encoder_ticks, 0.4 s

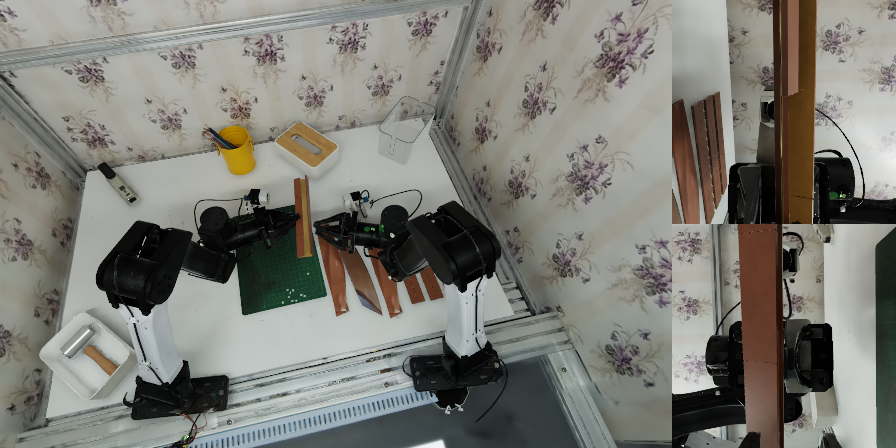R joints 21 118 36 80 -54 91, 330 -25 131, 25 97 -2, -2 -1 -100, 25. L joints -19 119 43 75 56 -90, 361 32 136, 26 -96 -1, 2 -1 100, 4. Camera -96 -36 877, 50 -3 -86, -9 -100 -1
2286,3388,2459,2956,1436,3082,25,1832,3399,2532,2902,2684,1024,4

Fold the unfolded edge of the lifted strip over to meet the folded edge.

2308,3392,2472,2950,1457,3085,26,1832,3399,2532,2902,2684,1024,0
